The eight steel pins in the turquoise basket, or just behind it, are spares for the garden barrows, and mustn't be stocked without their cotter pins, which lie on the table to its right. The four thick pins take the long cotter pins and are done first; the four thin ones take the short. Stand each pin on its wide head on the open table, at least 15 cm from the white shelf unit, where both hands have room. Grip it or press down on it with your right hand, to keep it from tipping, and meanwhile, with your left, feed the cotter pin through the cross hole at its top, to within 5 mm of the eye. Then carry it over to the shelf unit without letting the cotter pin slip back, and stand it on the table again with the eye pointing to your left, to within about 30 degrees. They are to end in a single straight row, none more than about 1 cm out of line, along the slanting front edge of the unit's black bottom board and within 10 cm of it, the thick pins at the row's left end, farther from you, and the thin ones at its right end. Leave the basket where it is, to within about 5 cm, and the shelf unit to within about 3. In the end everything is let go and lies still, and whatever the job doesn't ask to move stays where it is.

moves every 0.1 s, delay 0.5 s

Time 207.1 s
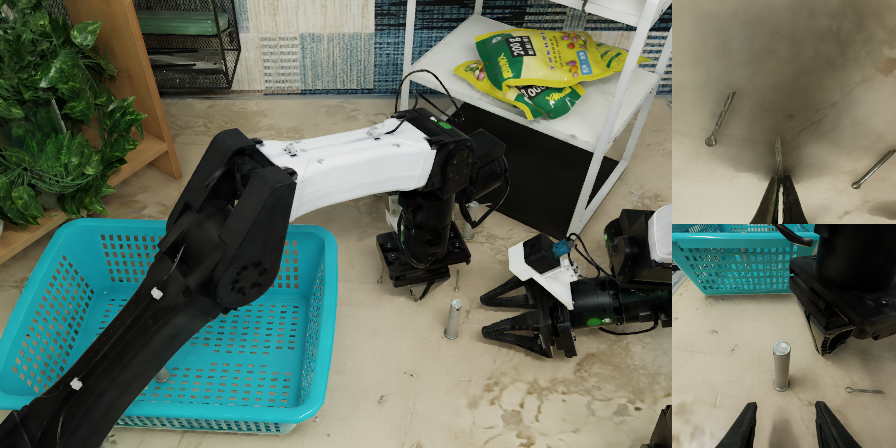C546 R544670374406531514513496599045 L524678389498600501597501525005

L498476499
L499475500
L498481499
L497488497
L497491497
L498492498
R498501500500499500500 L500486495500500497496
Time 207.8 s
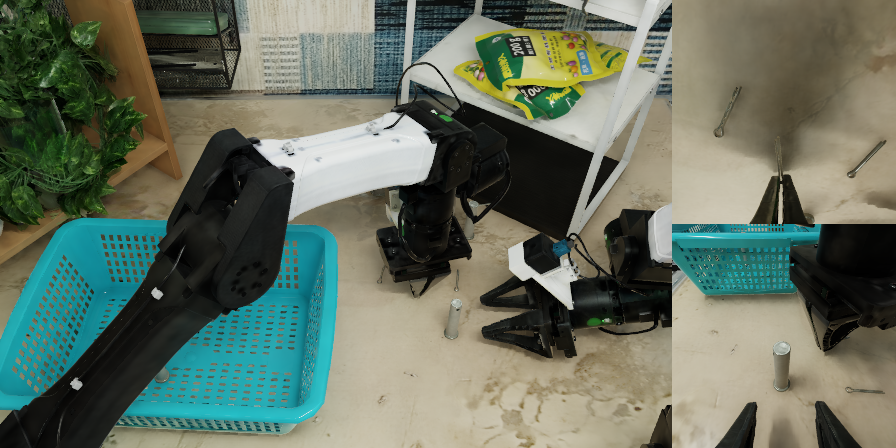C546 R544670374406531514513496599045 L524674390499600501597501525005

R496502500500498500500 L503479492502500492496
R490505501500496500500 L508463484505501482496
R485507502501494500500 L518439480509501469496
R481508504502493500500 L533428476514501456496
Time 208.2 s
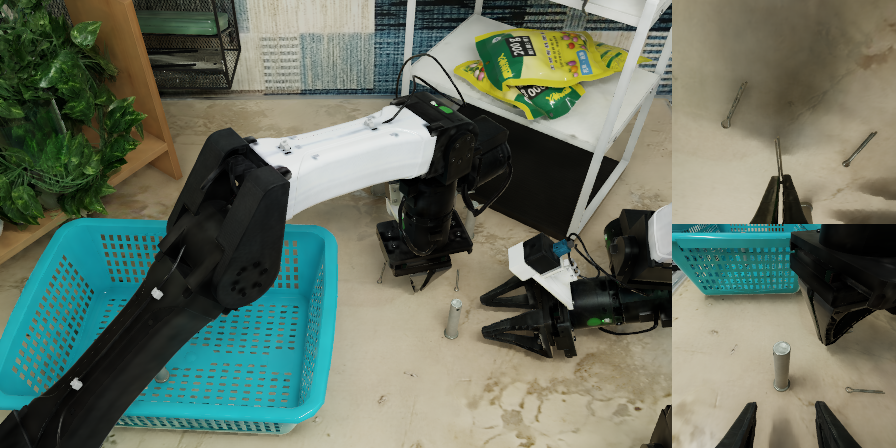C546 R544670374406531514513496599045 L524673389498600501597502525005

R480507507503492500500 L546431475518500448496
R481505509504493500485 L552458467517501446496
R482504510504494500485 L557481462516501446496
R487502509504496500492 L555492468514501451496
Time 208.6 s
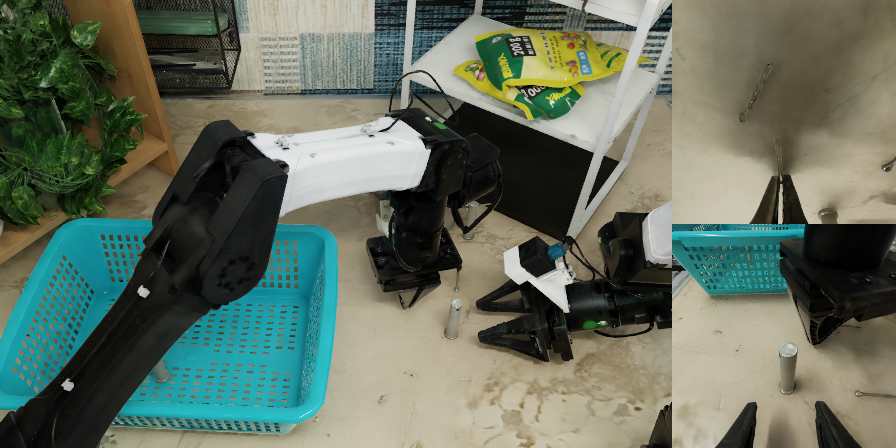C546 R542671373406531510510498599045 L520675383497600497597503524005

R492501509503498500500 L554486478514500453496
R496499509503500500500 L550468501513499459496
R498499509503500500500 L543457515512498465496
R498498508 L535453522509498473496
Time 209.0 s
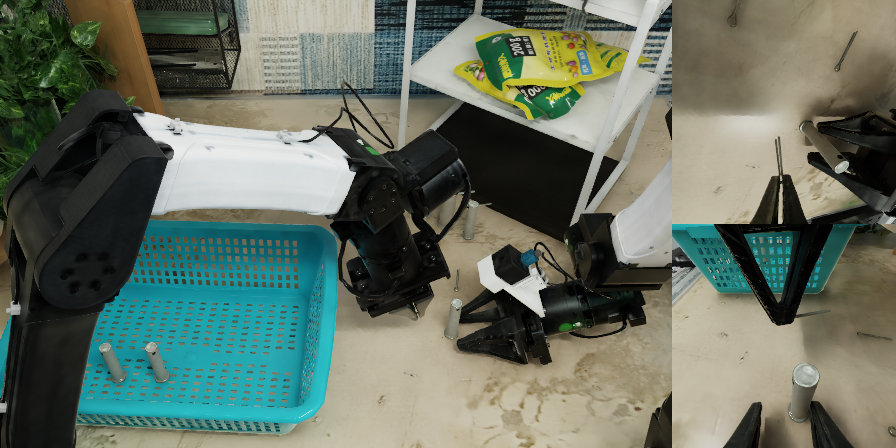C546 R534675372405531500500498600030 L523666366537592508590462520005

R498498508 L524461519507499480496
R498498507 L515470512504500486496
R499498506 L511475509503500489496
R500499504501500500470 L509477507503501491496
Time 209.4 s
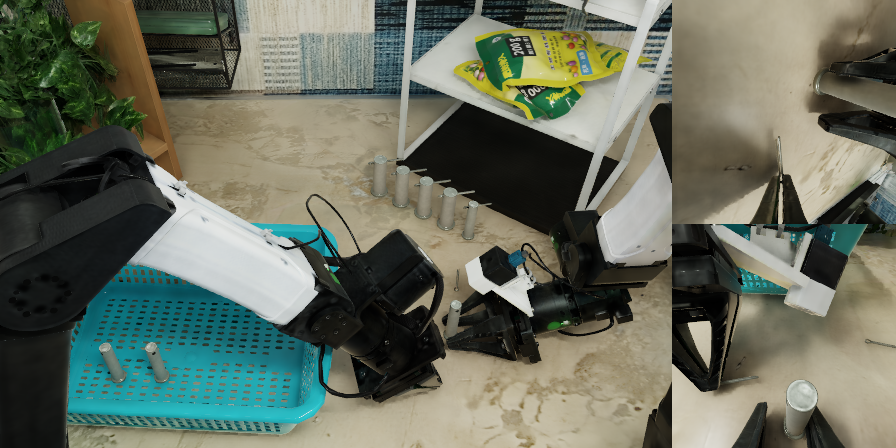C546 R533675372405531499498498600030 L530673357560579513578439517005

R500500502501500500470 L508478506503501491496
R500500501500500500488 L508479506502501492496
R500500500500500500488 L507480505502501493496
R500500500500500500488 L505483504502500494496
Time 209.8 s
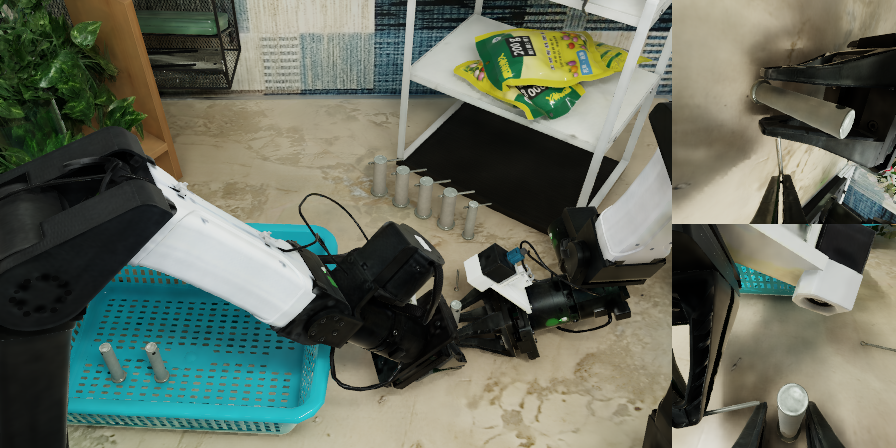C546 R532675374405531499498496600030 L534669360567573516571431515005

L504485502502500495496
L503491501501500497496
hold
L498504499
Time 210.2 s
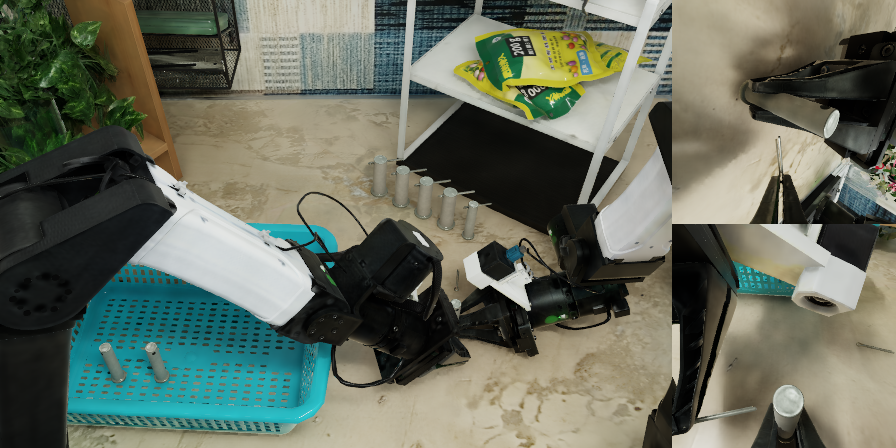C546 R532675374405532499498496600013 L535667361570570516568429515005

R500501500 L498504499
R500502500 L498504500
R500503500 L498504500
R500503500 L498503500
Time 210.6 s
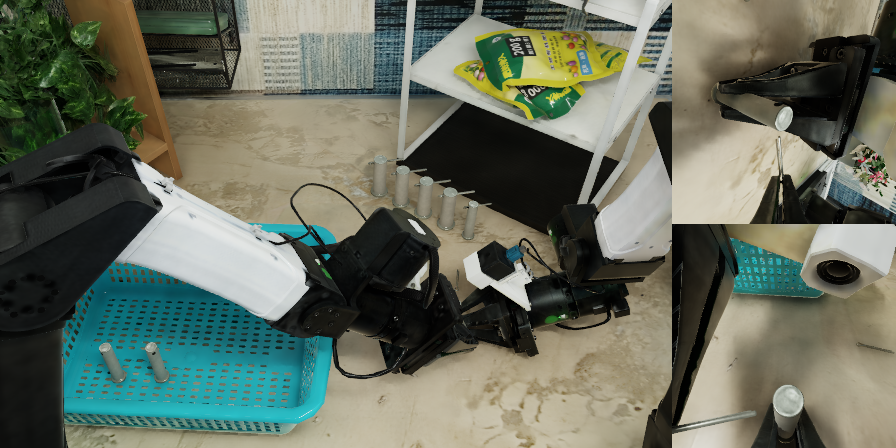C546 R532675374405532499498496600013 L537662361573566517564425513005

R500503499 L499503499
R501503499 L499503499
R501503499 L499503499
R501503499 L499503499
R501503499 L499503500
R501503499 L499503500
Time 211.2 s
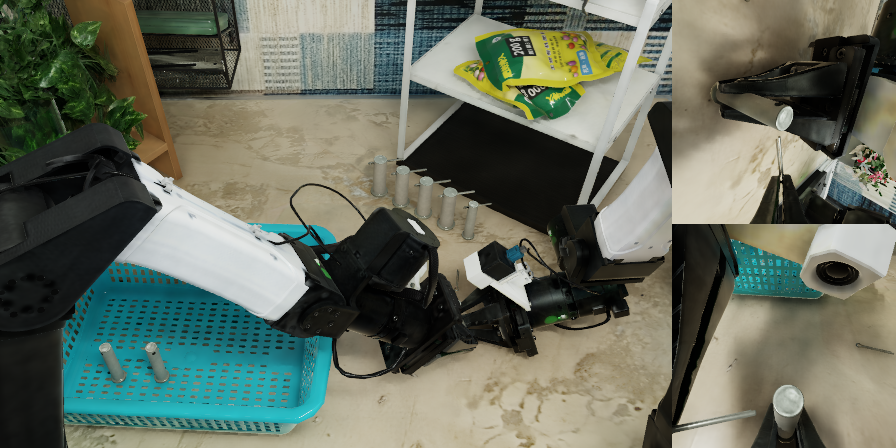C546 R532675374405531499498495600013 L537663361573566517564425514005

R501503499 L500502500
R501503499
R501503499
R501503499
R501503499 L500501502504500502496
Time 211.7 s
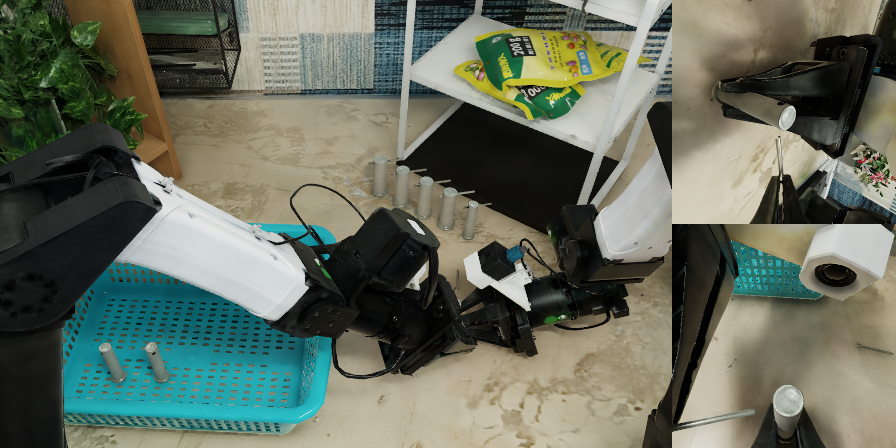C546 R532675375405530499498495600013 L536663361573566517565425514005

R501503499 L500500504508500503496
R501503499 L500500505508500503496
R501503499 L500500504507500502496
R501503499 L501499501505500501496
R501503499 L502499500503501501496
R501503499 L502499499503501500496
R501503499 L502499499
R501503499 L502499499
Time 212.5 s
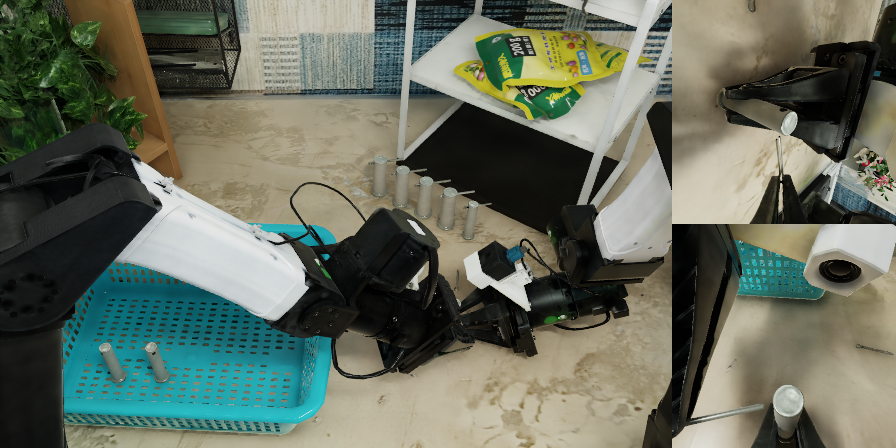C546 R532675375405530499498495600013 L536663362572567519566426512005

R501503499 L502499499
R501503499
R501503499
R501503499
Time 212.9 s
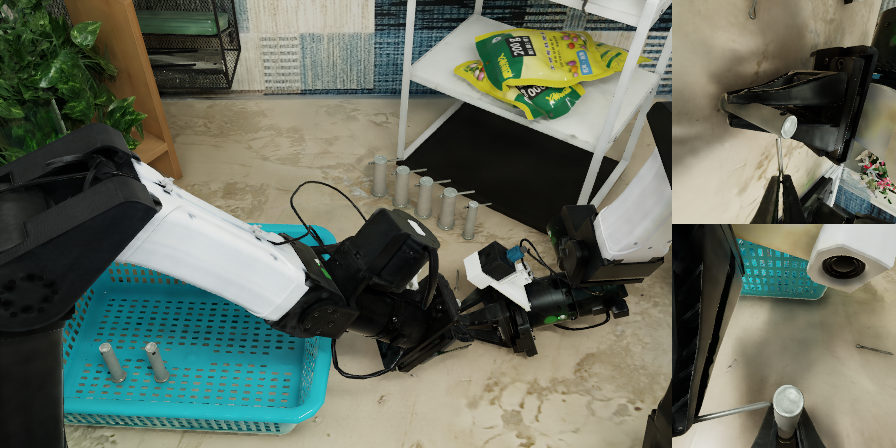C546 R532675375405530499498495600013 L536663363571567521567426511005

R501503499
R501503499
R501503499
R501503499
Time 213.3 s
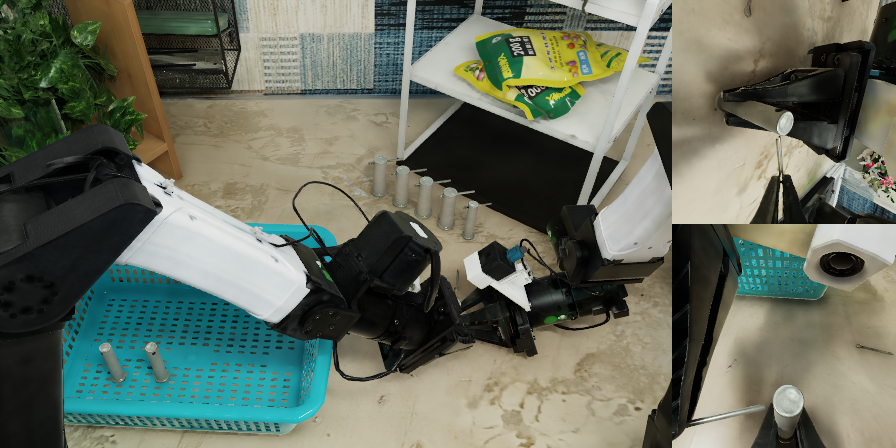C546 R532675375405530499498495600013 L536663363571567521567426509005

R501503499 L500499500
R501503499
R501503499
R501503499
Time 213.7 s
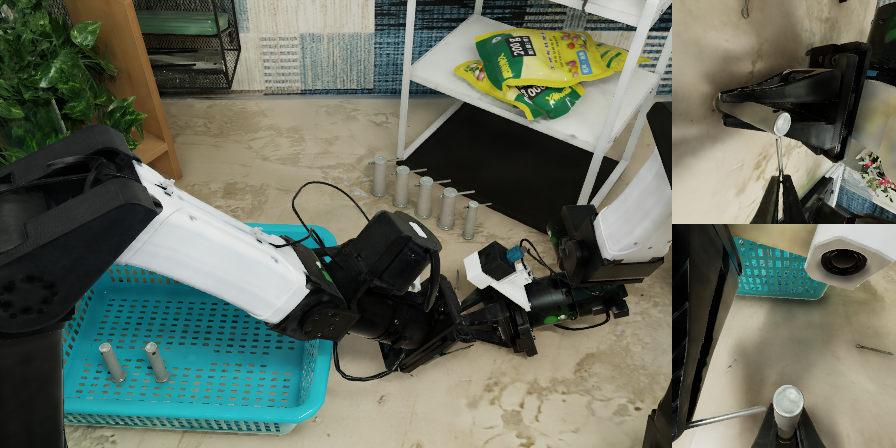C546 R532675375405530499498495600013 L536663363572566522566426509005

R501503499
R501503499
R501503499
R501503499
R501503499
R501503499 L499499501496496499496
R501503499 L499500502493493498496
R501503499 L499499503497497500496
R501503499 L498499504503502501496
R501503499 L499499504509507503496
R501503499 L499498505513510504496
R501503499 L499498505506504502496
R501503499 L499498506499497499496
R501503499 L499498506491491497496
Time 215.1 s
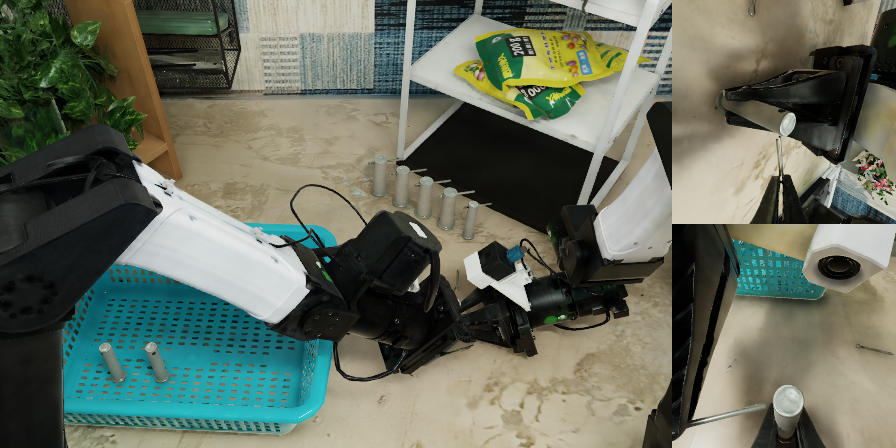C546 R532675375405530499498495600013 L536663363571567521566426512005

R501503499 L499498506487487495496
R501503499 L499498506494493497496
R501503499 L499497505502501500496
R501503499 L499497506509506502496
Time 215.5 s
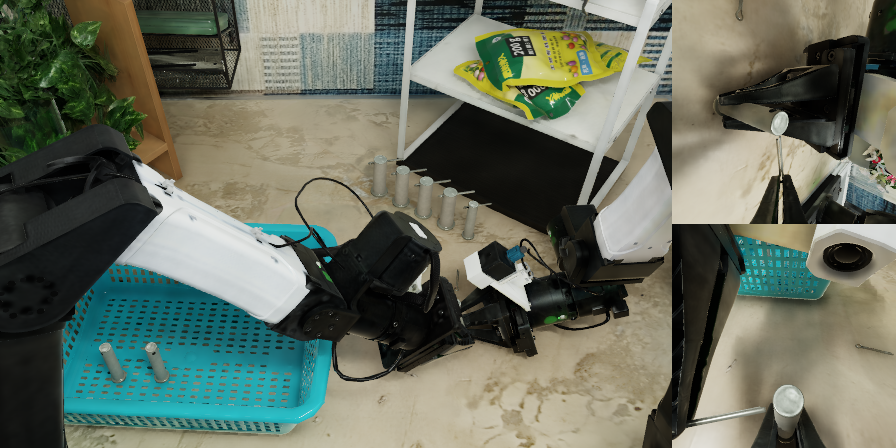C546 R532675375405530499498495600013 L536663362571567521568427503005

R501503499 L499498506513510504496
R501503499 L499498506506504501496
R501503499 L499497507498497499496
R501503499 L499498507496495498496
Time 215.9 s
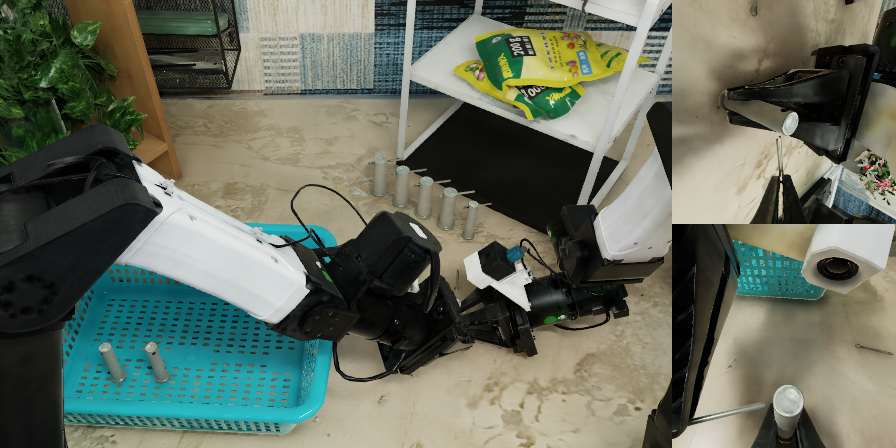C546 R532675375405530499498495600013 L536663362571567521566426512005

R501503499 L499498506497495498496
R501503499 L500497505498497498496
R501503499 L500497505499497499496
R501503499 L500497505
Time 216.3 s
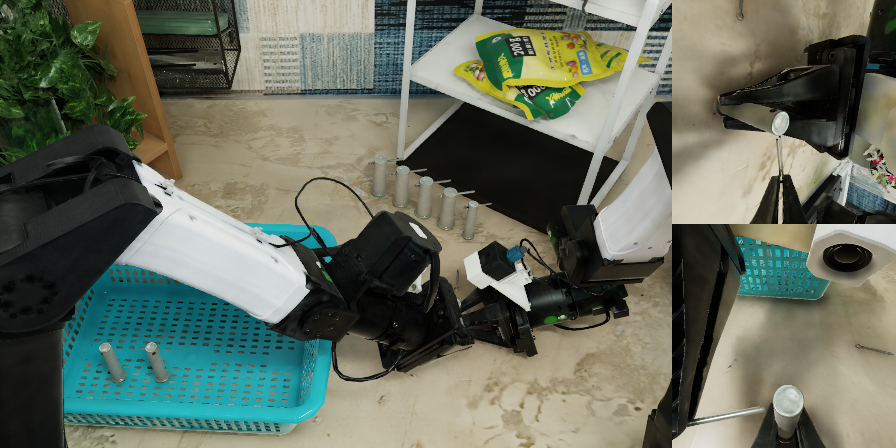C546 R532675375405530499498495600013 L536663363571567521568427503005

R501503499 L500497505
R501503499 L500497505
R501503499 L500497504
R501503499 L500497504
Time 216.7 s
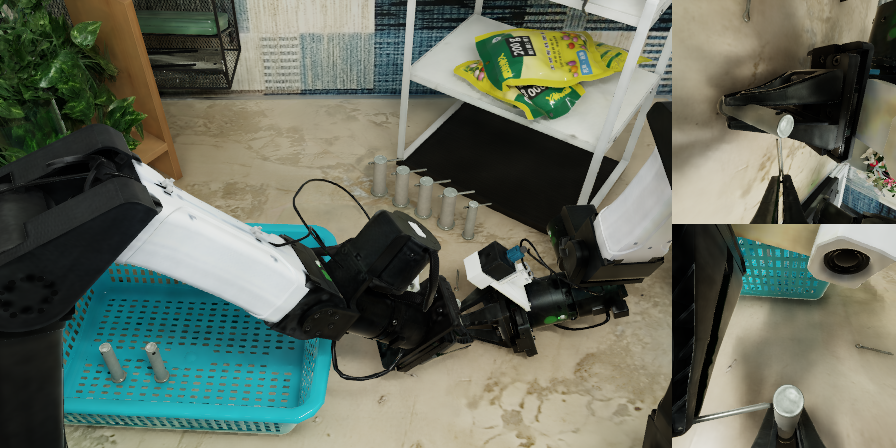C546 R532675375405530499498495600013 L536663363571567522568427506005

R501503499 L500497503
R501503499 L500497503
R501503499 L500497503
R501503499 L500497503
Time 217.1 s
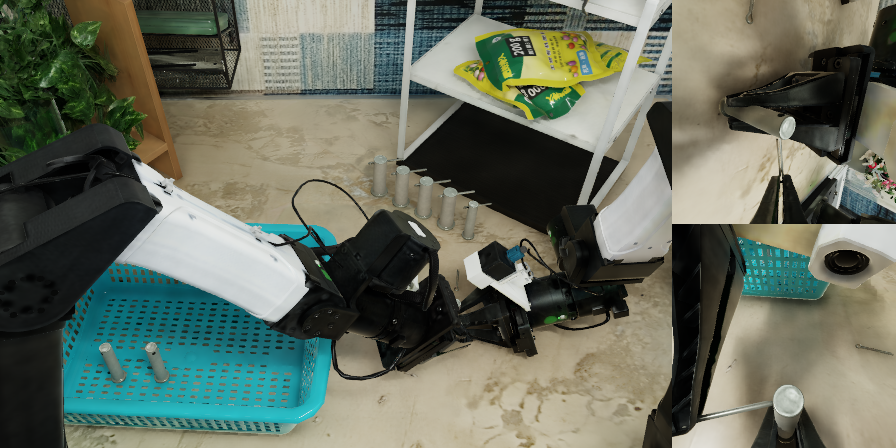C546 R532675375405530499498495600013 L536663363571567522567427508005

R501502499 L500498503
R501502499 L500498503
R501502498 L501498503
R501502498 L501498503
R501502498 L501498502
R501502498 L501498502
